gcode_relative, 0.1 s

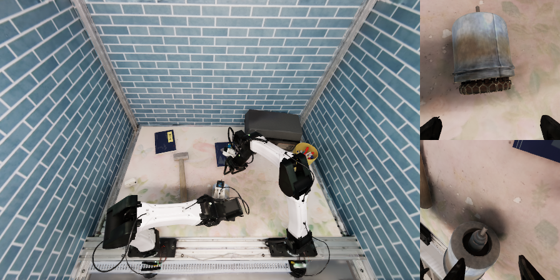R 325 -45 94, -25 47 -85, 33 -78 -53, 53. L 143 12 117, 48 -19 -86, -20 -97 10, 94. Camera -119 65 897, 64 -1 -77, -1 -100 1

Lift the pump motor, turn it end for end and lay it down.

T1 G91 G1 X-1.1 Y0.7 Z-0.5 A0.0 B0.9 C-0.1 S52.1
T2 G91 G1 X-1.1 Y-2.3 Z-2.1 A0.3 B0.2 C0.4 S93.9
